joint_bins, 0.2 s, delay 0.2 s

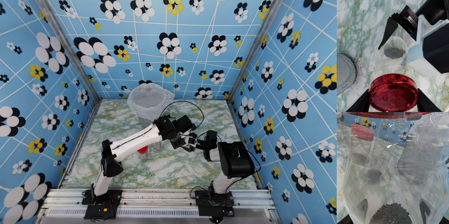R joints 2 96 22 51 -66 -46, 300 -140 102, 34 93 -16, 88 -25 41, 74. L joints -63 121 126 -74 -13 6, 258 -104 200, 35 -20 -91, -87 -43 -24, 62. Camera -112 -57 887, 63 0 -78, 1 -100 0

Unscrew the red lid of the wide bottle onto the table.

128 128 128 128 128 128 153 128 128 127 129 128 129 119
